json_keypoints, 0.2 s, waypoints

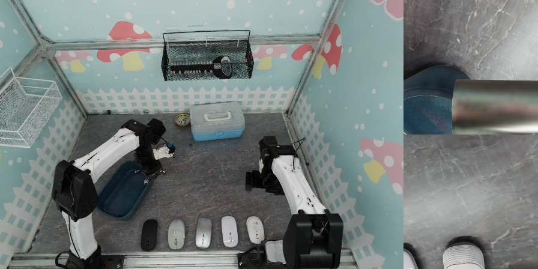R 221 -304 123, -1 0 -100, -15 -99 0, 92. L 314 126 117, -4 2 -100, -81 -59 2, 55. Camera -120 -81 888, 63 0 -78, -1 -100 -1
{"right": {"points": [222.1, -304.1, 243.3, 228.7, -248.6, 123.2, 212.4, -359.5, 123.3]}, "left": {"points": [319.0, 123.1, 237.0, 284.0, 103.7, 117.8, 344.8, 147.9, 116.5]}}

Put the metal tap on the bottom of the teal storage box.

{"right": {"points": [221.6, -305.0, 242.7, 228.8, -249.2, 122.6, 211.1, -360.5, 122.7]}, "left": {"points": [266.7, 236.0, 227.1, 258.7, 220.5, 107.1, 272.5, 252.2, 107.1]}}
